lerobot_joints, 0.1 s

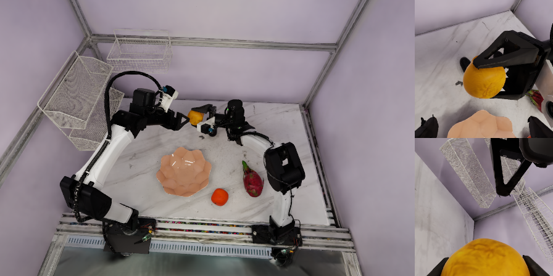R joints 27 111 78 26 -53 -68, 407 62 256, 17 98 -8, 47 -1 88, 66. L joints -18 82 86 -43 25 -1, 361 117 311, 53 -61 -58, -58 -77 28, 82. Camera -182 -20 975, 56 2 -83, 5 -100 1
{"right_j1.pos": 26.8, "right_j2.pos": 111.2, "right_j3.pos": 78.2, "right_j4.pos": 26.1, "right_j5.pos": -53.2, "right_j6.pos": -68.2, "right_grip.pos": 71, "left_j1.pos": -17.8, "left_j2.pos": 82.1, "left_j3.pos": 86.2, "left_j4.pos": -43.3, "left_j5.pos": 25.1, "left_j6.pos": -1.1, "left_grip.pos": 89}

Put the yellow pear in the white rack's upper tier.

{"right_j1.pos": 26.7, "right_j2.pos": 111.3, "right_j3.pos": 78.9, "right_j4.pos": 25.5, "right_j5.pos": -53.0, "right_j6.pos": -68.1, "right_grip.pos": 65, "left_j1.pos": -17.8, "left_j2.pos": 82.1, "left_j3.pos": 86.2, "left_j4.pos": -43.3, "left_j5.pos": 25.1, "left_j6.pos": -1.1, "left_grip.pos": 88}
